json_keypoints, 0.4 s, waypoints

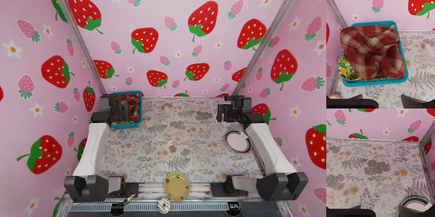R 340 -303 236, 74 2 -67, 3 -100 1, 74. L 340 319 253, 74 3 -67, 3 -100 -1, 74. Camera -127 72 890, 64 -1 -77, -1 -100 0
{"right": {"points": [251.8, -305.8, 316.4, 338.8, -256.4, 235.3, 342.1, -350.2, 235.9]}, "left": {"points": [251.0, 315.2, 333.9, 341.2, 272.0, 252.6, 338.4, 366.0, 253.8]}}

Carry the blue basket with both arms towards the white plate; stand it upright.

{"right": {"points": [263.1, -290.7, 308.9, 351.5, -253.8, 232.5, 360.1, -302.9, 235.1]}, "left": {"points": [242.9, 331.3, 316.2, 336.0, 311.7, 239.0, 338.4, 361.1, 245.3]}}
